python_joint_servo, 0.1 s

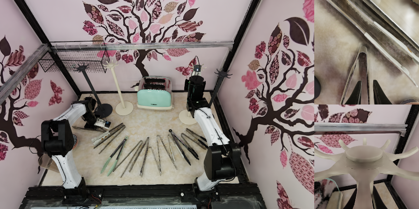R joints 5 92 81 3 21 0, 511 -310 364, 96 -26 -12, -25 -97 5, 19. L joints 2 118 90 -63 1 102, 384 314 50, 0 0 -100, -98 18 0, 19. Camera -108 -95 883, 64 0 -77, -2 -100 -2
right.servo_j([0.093, 1.607, 1.411, 0.058, 0.362, -0.001])
right.gripper.move(0.019)
left.servo_j([0.028, 2.052, 1.563, -1.095, 0.011, 1.776])
left.gripper.move(0.019)

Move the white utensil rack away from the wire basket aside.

right.servo_j([0.145, 1.448, 1.371, 0.066, 0.372, -0.004])
right.gripper.move(0.000)
